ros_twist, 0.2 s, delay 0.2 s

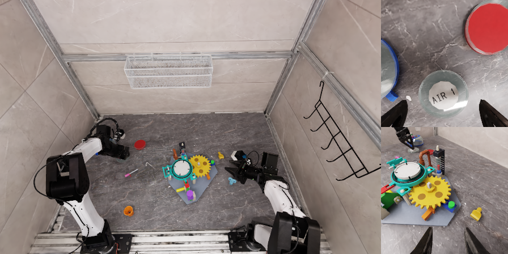R 285 -232 137, 54 73 -42, 81 -59 1, 40. L 420 337 41, 33 -9 -94, -24 -97 1, 87. Camera -104 -50 896, 64 0 -77, -2 -100 -1

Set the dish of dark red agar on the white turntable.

right_twist: {linear: {x: 0.000, y: 0.000, z: 0.000}, angular: {x: 0.00, y: 0.00, z: 0.00}}
right_gripper: {position: 0.040}
left_twist: {linear: {x: 0.141, y: -0.137, z: 0.011}, angular: {x: 0.01, y: -0.16, z: -0.14}}
left_gripper: {position: 0.088}
